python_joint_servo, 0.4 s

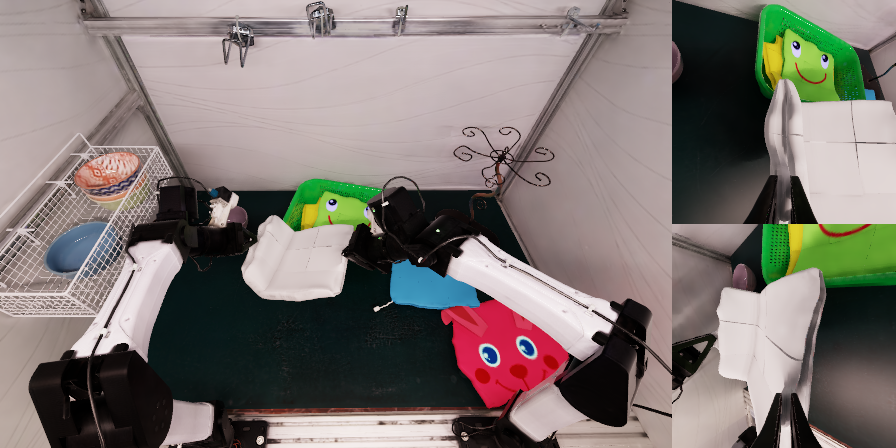R joints 43 95 89 -41 -11 61, 317 27 246, 37 59 -72, -11 -74 -66, 9. L joints 7 84 73 -46 35 1, 371 256 229, 53 -51 -68, -23 -86 47, 9. Camera -58 60 793, 64 -1 -77, -1 -100 0
right.servo_j([0.744, 1.661, 1.550, -0.708, -0.186, 1.073])
right.gripper.move(0.009)
left.servo_j([0.126, 1.467, 1.282, -0.799, 0.604, 0.022])
left.gripper.move(0.009)

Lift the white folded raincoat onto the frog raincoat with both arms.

right.servo_j([0.570, 1.793, 1.737, -0.895, -0.214, 0.923])
right.gripper.move(0.000)
left.servo_j([0.018, 1.686, 1.556, -0.806, 0.508, -0.092])
left.gripper.move(0.000)
